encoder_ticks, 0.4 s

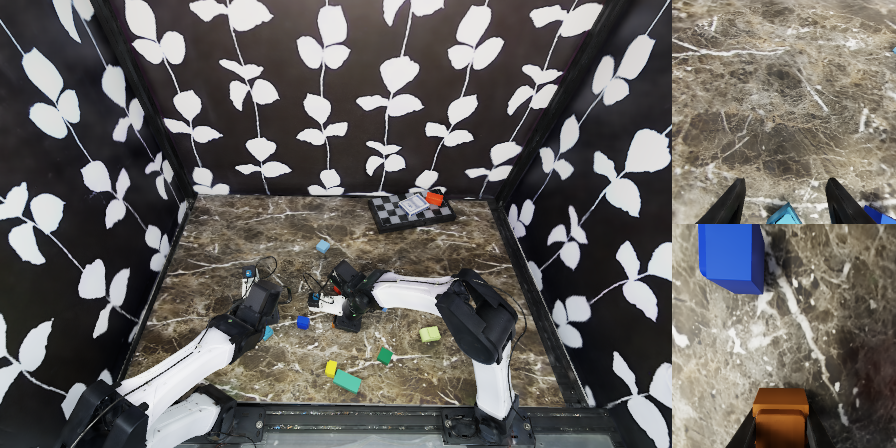R joints 50 115 72 -30 -10 -30, 252 32 16, 5 33 -94, 98 -18 -1, 29. L joints -29 61 27 -19 -28 -31, 265 246 97, 68 15 -72, 20 -98 -1, 58. Camera -125 52 898, 64 -1 -77, 0 -100 1
2622,3358,2862,1709,1933,1712,29,1722,2743,2350,1835,1733,1699,58

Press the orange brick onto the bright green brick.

2601,3304,2892,1598,1938,1717,0,1722,2743,2350,1835,1733,1699,58
